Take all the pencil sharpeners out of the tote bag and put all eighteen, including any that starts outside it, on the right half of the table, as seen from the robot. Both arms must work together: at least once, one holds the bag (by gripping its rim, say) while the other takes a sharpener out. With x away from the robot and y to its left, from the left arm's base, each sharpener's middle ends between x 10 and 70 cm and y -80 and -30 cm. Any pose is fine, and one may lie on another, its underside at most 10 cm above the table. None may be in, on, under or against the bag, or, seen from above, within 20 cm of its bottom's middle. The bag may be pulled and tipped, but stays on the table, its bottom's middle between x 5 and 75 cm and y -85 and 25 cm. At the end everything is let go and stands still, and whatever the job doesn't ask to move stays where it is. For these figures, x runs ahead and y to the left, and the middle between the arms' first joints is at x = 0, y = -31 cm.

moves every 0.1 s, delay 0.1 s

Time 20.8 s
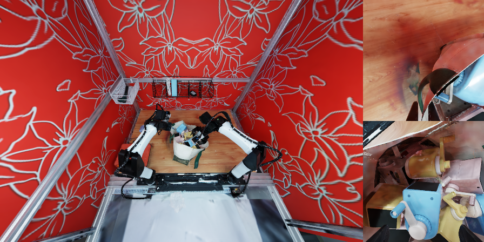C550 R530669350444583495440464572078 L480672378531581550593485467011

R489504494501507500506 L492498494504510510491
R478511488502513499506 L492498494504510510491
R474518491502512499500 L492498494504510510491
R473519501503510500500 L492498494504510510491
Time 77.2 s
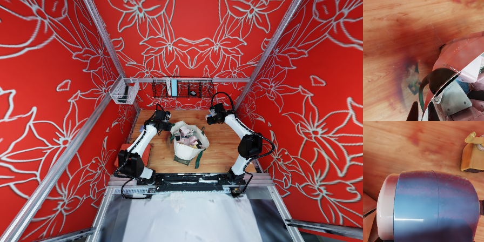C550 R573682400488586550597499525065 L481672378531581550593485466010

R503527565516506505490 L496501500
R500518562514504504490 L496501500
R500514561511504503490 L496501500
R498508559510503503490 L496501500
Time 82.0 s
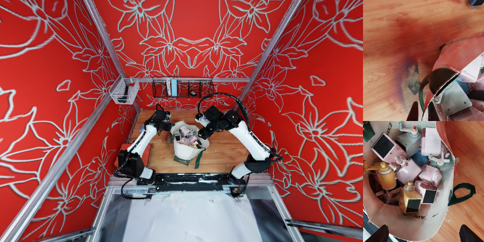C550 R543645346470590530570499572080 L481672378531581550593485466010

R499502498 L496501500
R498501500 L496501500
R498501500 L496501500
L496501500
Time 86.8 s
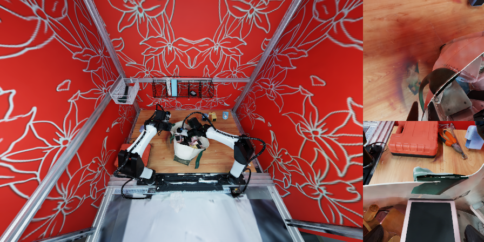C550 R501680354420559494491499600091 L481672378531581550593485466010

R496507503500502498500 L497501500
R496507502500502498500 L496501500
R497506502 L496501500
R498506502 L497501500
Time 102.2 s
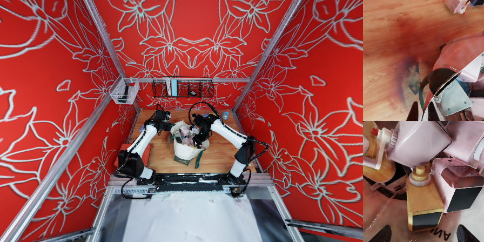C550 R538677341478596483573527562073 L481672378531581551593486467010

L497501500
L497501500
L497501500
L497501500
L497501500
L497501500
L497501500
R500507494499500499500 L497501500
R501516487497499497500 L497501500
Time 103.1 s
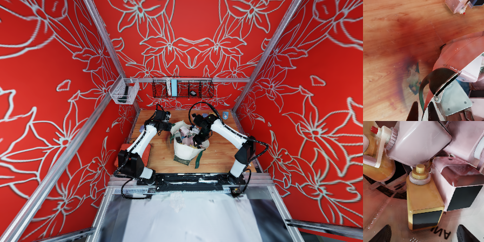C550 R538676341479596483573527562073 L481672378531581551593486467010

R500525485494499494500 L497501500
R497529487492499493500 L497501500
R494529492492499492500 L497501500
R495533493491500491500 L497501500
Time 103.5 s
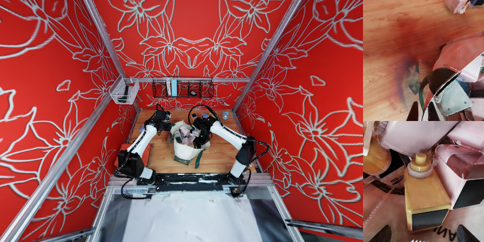C550 R540680337483596478574527562073 L481672378531581551593486467010

R496529495492500493500 L497501500
R497521497495500495500 L497501500
R498513498497500497500 L497501500
R498511498497500497500 L497501500
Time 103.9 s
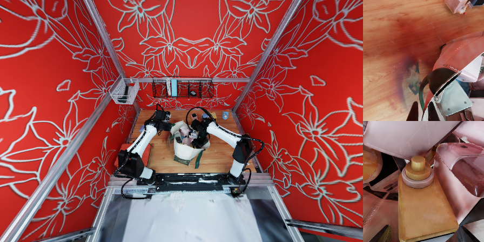C550 R538685336487596474575527560073 L481672378531581551593486467010

R498511498497500497500 L497501500
R498511498497500497500 L497501500
R498511498498500497500 L497501500
R498509499 L497501500
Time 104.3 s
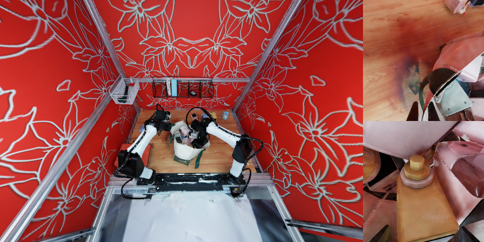C550 R539686336488595472576527559073 L481672378531581551593486467010

R499505501 L497501500
R499502503 L497501500
R499501503 L497501500
R499501503 L497501500
R499501503 L497501500
R499501503 L497501500
R499501503 L497501500
R499501503 L497501500
R499501503 L497501500
R499500502 L497501500
R499500502 L498501500
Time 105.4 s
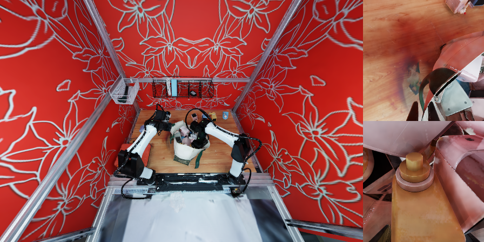C550 R539687335490595471577526559073 L481672378530581551593486467010

R499500502 L498501500
hold
hold
hold
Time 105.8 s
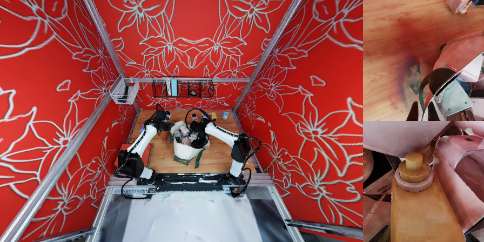C550 R538688335490595471576526559073 L480672378529581551594487467010

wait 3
R500499500499500501460
R500499500499500501460
R499499500499499501460
R499499498499499501460
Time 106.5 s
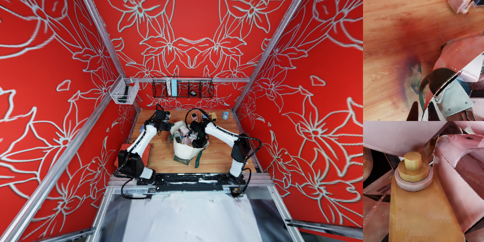C550 R538688336490595472576526559054 L480672378529581551594487468010

R499499498499499501460
R496488503504500502490
R494478508508501504490
R490463514514503507490
R487450518519504510490 L502500499
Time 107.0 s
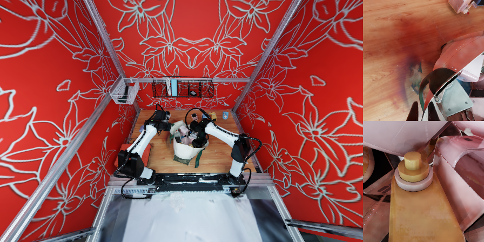C550 R538687336490596472576525559054 L480672378528581551594487468010

R490432518524505513490 L503500499
R494418517529504517490 L503500499
R510412503531501516490 L503500499
R525415491531499513460 L503500499
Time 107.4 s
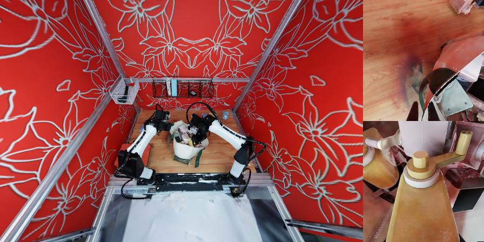C550 R534673343477597495575521563049 L479672378528581551594487469010

R543428475528497507460 L503500499
R550439471527495503460 L503500499
R550456471523495500460 L503500499
R547467473520496498490 L503500499
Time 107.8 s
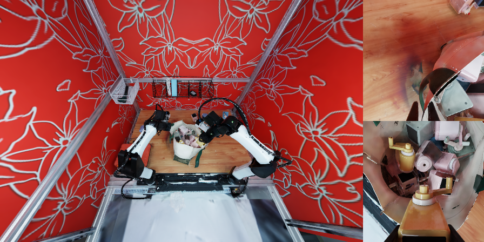C550 R543650337463590523569510571048 L479672378528581551594487469010

R533483482512498497490 L503500499
R521492491507500497490 L503500499
R512499497503501497490 L503500499
R509501498502501497490 L503500499
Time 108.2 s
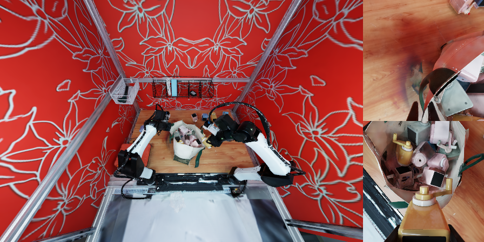C550 R551644332462587532566501575048 L479672378528581551594487469010

R508499497501502498490 L502500499
R508498497 L502500499
R507497497 L502500499
R505497497 L502500499
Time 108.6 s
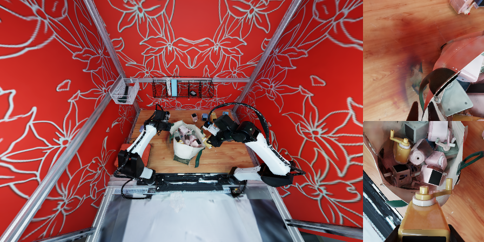C550 R552645333464587533567500575048 L479672378528581551594487469010

R504496497 L502500499
R502496498 L502500499
R501497499 L502500499
R500498500 L502500499
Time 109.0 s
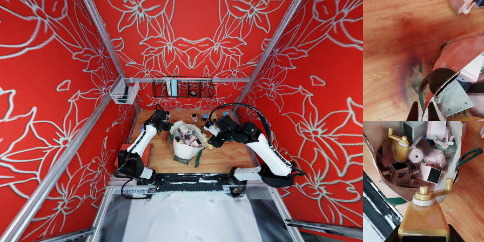C550 R553644332465587533567499574048 L479672378528581551594487469010

L502500499
L502500499
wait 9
R510500510500506500490
R520500519500512500490
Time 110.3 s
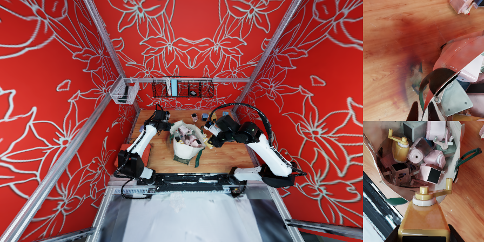C550 R553644332464587534568499574048 L479672378528581551594487469010

R537500534499521499490
R548501543499526499490
R554508549500528499490
R555516551501527499490
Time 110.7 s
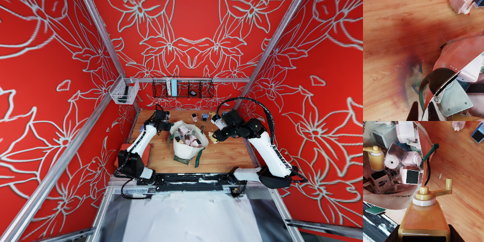C550 R563643341472587541581499558048 L479672378528581551594487469010

R553527552505523499490
R550534554508519500490
R548538555513516500490
R546534557519514501490
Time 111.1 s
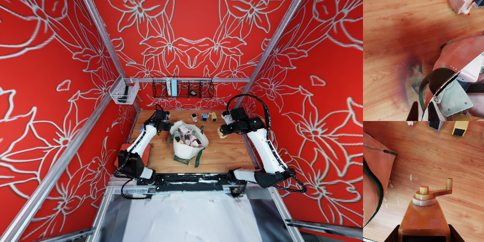C550 R584653357489587548597498525048 L479672378528581551594487469010

R545530559523512501490
R545527562525512501490
R546526564526512500490
R546526566526513500490
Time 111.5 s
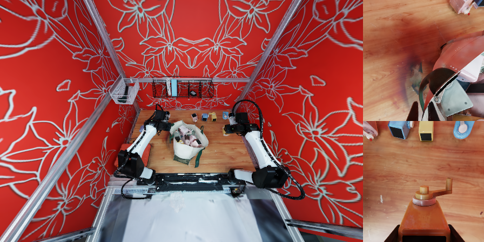C550 R598667368498582557600496508048 L479672378528581551594487469010

R547528567525513500490
R549529567525514499490
R547527563525514499490
R545524560525513499490
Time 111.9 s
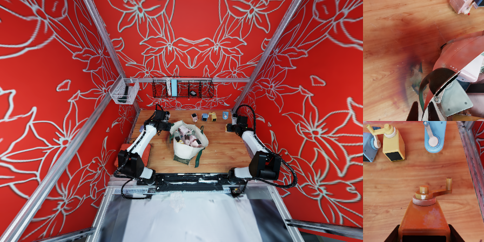C550 R613682384509572569600496491048 L479672378528581551594487469010

R537522553522511499490
R530521547519509499490
R520521538515505498490
R513523531512503498490
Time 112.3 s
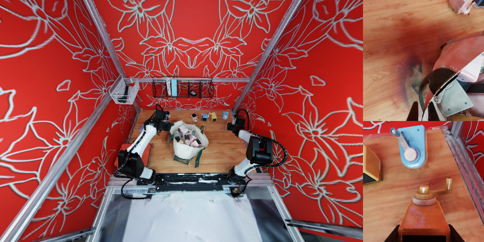C550 R624698401516562577598499479048 L479672378528581551594487469010

R510519523510502498490
R507520515506502499490
R505527507
R504533502
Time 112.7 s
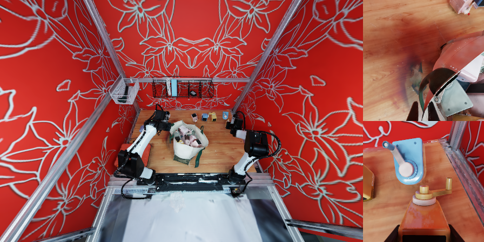C550 R626701409518552583598500478048 L479672378528581551594487469010

R502540499496501501490
R501546496494501501490
R500545492492501502522
R499545488489501502522
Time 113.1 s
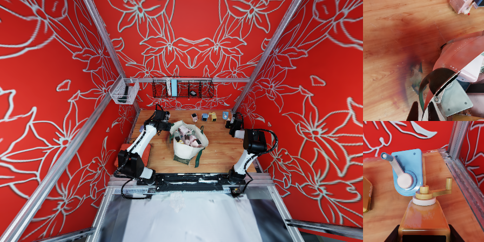C550 R628702414519544587598500478049 L479672378528581551594487469010

R499545484487501503519
R500532486490501502500
R500523488493501501500
R499521489494501501500
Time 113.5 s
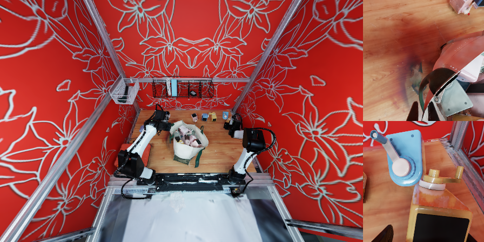C550 R627708413519550585598500478069 L479672378528581551594487469010

R498508484495501501500
R498492481496501501500
R498467479
R499440481
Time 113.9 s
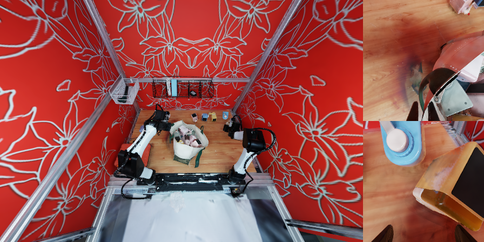C550 R626713408518556581598500478069 L479672378528581551594487469010

R491424478500499499500
R482426472496496499500
R467438466489491499500
R454448463484487499500
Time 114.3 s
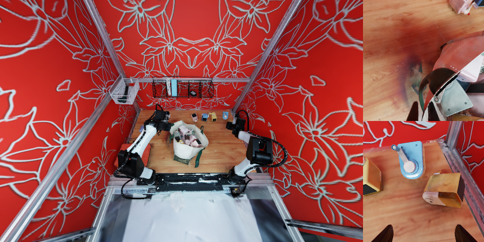C550 R624691400518555581598500479069 L479672378528581551594487469010

R443458458480483499500
R441464454478482498500
R441467450477481498500
R442466449477481497500
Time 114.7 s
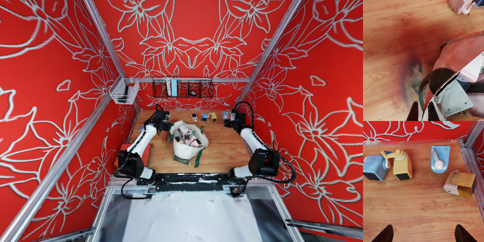C550 R607674391506566575600498495069 L479672378528581551594487469010

R443465448477481497500
R445464446478482497500
R446466444478482496500
R447472444478482496500
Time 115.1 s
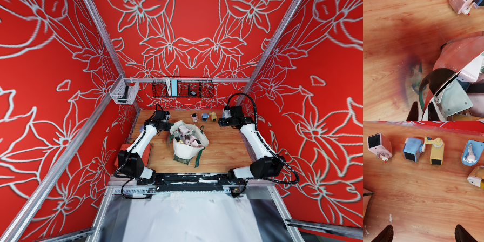C550 R588659380492578562599497517069 L479672378528581551594487469010

R447480444479481496500
R447484443481481496500
R446487442485479496505
R445488444489477497505
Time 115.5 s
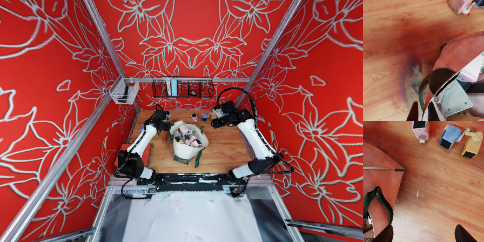C550 R568649367482587546592498540070 L479672378528581551594487469010

R445491446493476497505
R446492450496476498500
R453493458498479499500
R460493466499483500500
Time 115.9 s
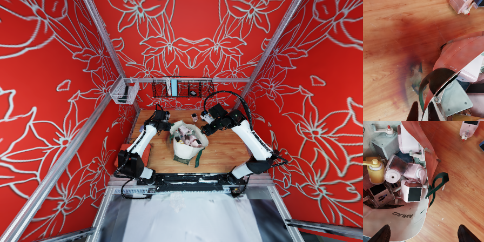C550 R548646351473590535577498564075 L479672378528581551594487469010

R478494480499490500500
R491494489499496500500
R500495495
R502495496
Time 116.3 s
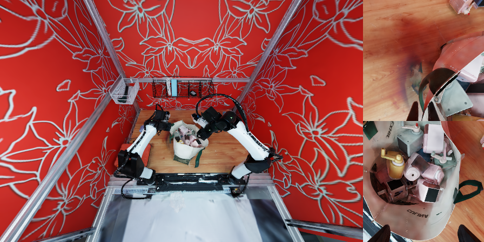C550 R540646346470590530569498573075 L479672378528581551594487469010

R502495497
R502495497
R501495498
R501498498
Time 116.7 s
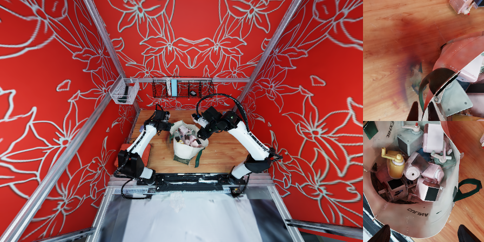C550 R541645345470590530569499572075 L479672378528581551594487469010

R500499499
hold
hold
R499508501501493496500
R499517503501487492500
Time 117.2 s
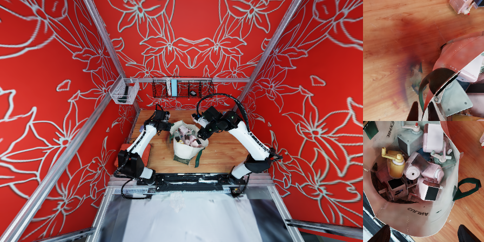C550 R541645345470590530569499572075 L479672378528581551594487469010

R498532506501476484500
R496546508501467479500
R494555510501459475500
R494557510502454475500
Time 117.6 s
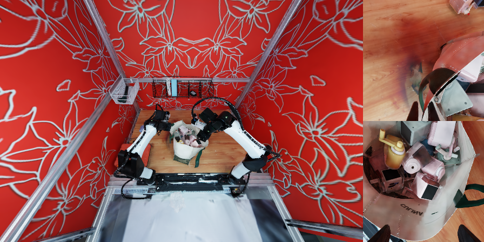C550 R541653346477594524552491585075 L479672378528581551594487469010

R494553511503451476500
R494552510504450476500
R493549508505450476500
R493548505505450476500
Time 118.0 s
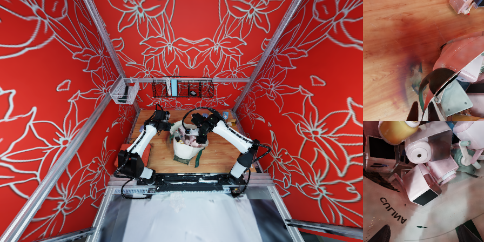C550 R540667350490598517514485598075 L479672378528581551594487469010

R495540504506456478500
R498533504507462480500
R500520503506474486500
R501512503504484491500
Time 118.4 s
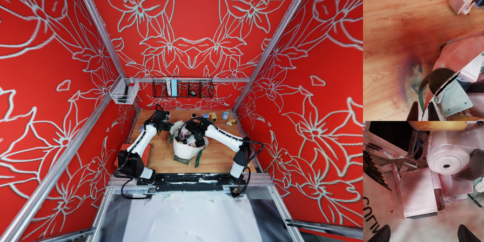C550 R537680351504598520465482592075 L479672378528581551594487469010

R502507503502491494500
R503507501500494495500
R503508498499496496500
R503508498499497496500
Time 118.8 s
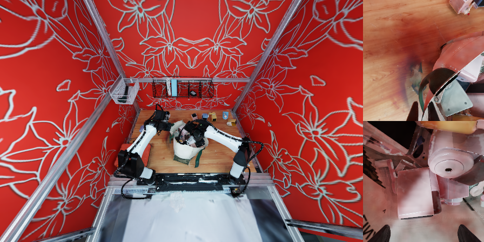C550 R536681353505597524457480588075 L479672378528581551594487469010

R503507497498497496500
R502505498499498497500
R501503498
R502501498
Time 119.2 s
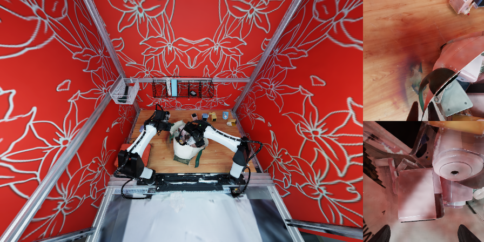C550 R536682353507597523455482587075 L479672378528581551594487469010

R501500498
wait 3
R499507501499501500500
R498516502
R499522504
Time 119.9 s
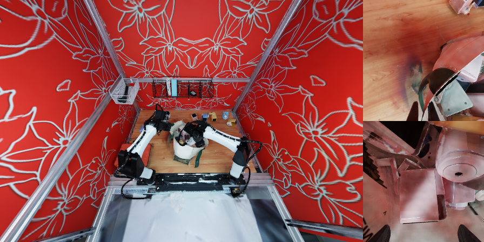C550 R537683352508597523454483587075 L479672378528581551594487469010

R499525506
R498523508
R497520509
R497513508
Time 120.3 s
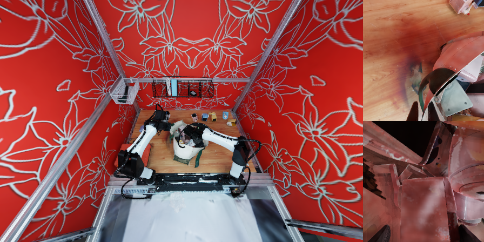C550 R537691352510597522453485587075 L479672378528581551594487469010

R498508507
R498503507
R499502506
R500502505
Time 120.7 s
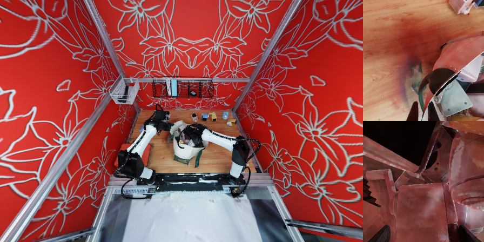C550 R537693352509597522453484587075 L479672378529581551594487469010

R501502504
R501502503
R500501502
hold
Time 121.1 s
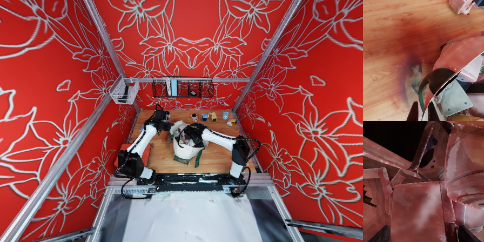C550 R537693354508597523454483587075 L479672378529581551594487469010

hold
hold
hold
hold
R500500499499500500460
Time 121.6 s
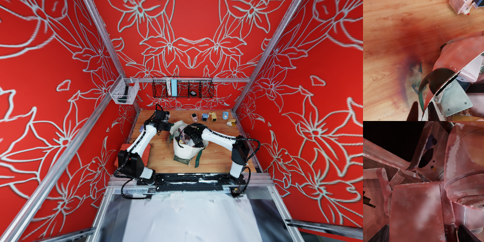C550 R537693354509597523454484587075 L479672378529581551594487469010

R500500499499500500460
R499499500499500500460
R499499500500500500460
R499499500500500500460
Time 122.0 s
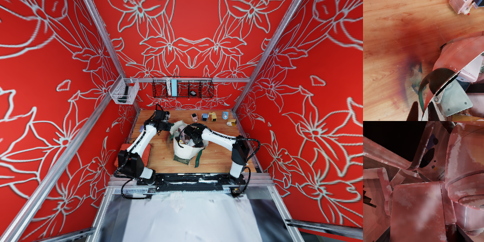C550 R537693354509597522454484587063 L479672378529581551594487469010

R493487501498505507490
R489475500497509513490
R480455500496515523490
R475438498495519530490
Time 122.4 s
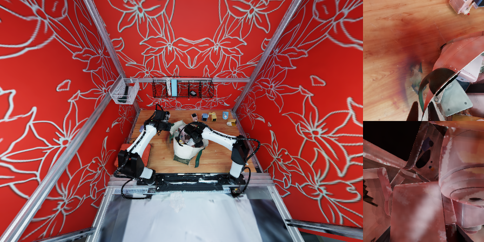C550 R536691354505598519458485590063 L479672378529581551594487469010

R473423495496520534490
R469411492499519539490
R480406483500524538490
R496409475497529535490
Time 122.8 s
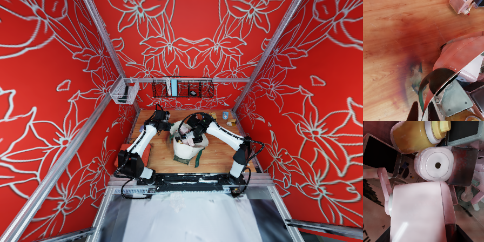C550 R530675354481597516481480596063 L479672378528581551594487469010

R519425467492538527490
R536438465489545522490
R548452464488549517490
R554462465488551515490
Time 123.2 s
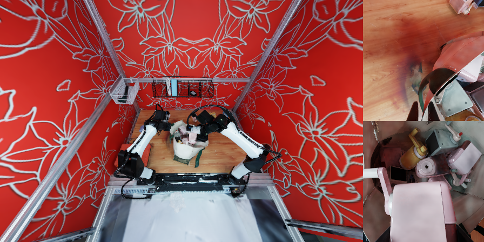C550 R536654345465591522520485597063 L479672378528581551594487469010

R551473469490547512490
R547482475492542509490
R530490487495530506490
R516494495498519504490
